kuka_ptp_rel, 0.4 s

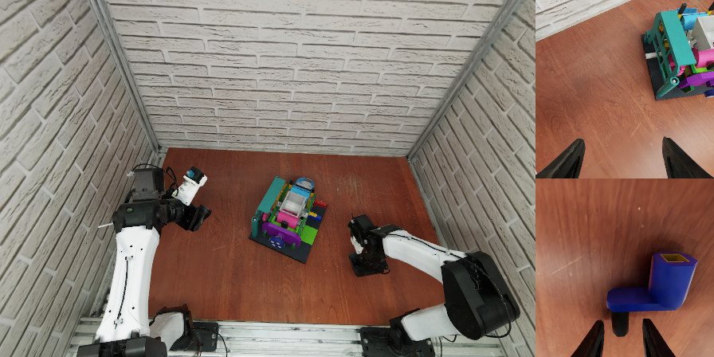R joints 21 85 41 -47 6 11, 201 -248 23, 0 -12 -99, 17 -98 12, 36. L joints 10 64 66 -57 27 33, 286 274 252, 58 -36 -73, -53 -85 0, 70. Camera -111 93 905, 61 -2 -79, 2 -100 4

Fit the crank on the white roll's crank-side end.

R: PTP_REL {A1 -0.20, A2 0.09, A3 -0.06, A4 0.06, A5 -0.10, A6 -0.26}
R: GRIP(35.9)
L: GRIP(71.0)
